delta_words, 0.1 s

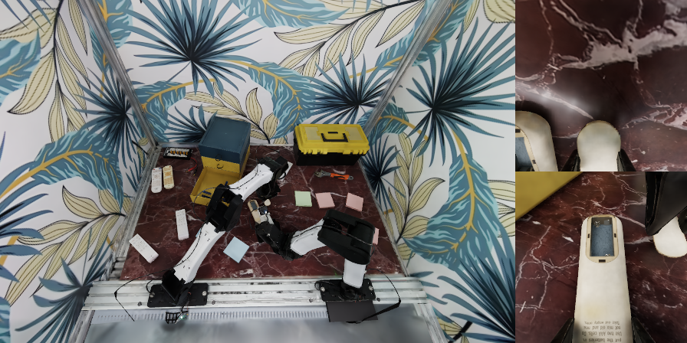R 64 888 385, -31 59 74, 92 -1 39, 44. L 84 869 495, 1 100 2, 91 -1 41, 28. Camera 901, 4 80 60, 100 -5 0

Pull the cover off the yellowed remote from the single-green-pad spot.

R left 1 up 2 away 1 tipleft 1 close 44 L right 2 down 15 near 4 tipnear 1 tipleft 1 close 7
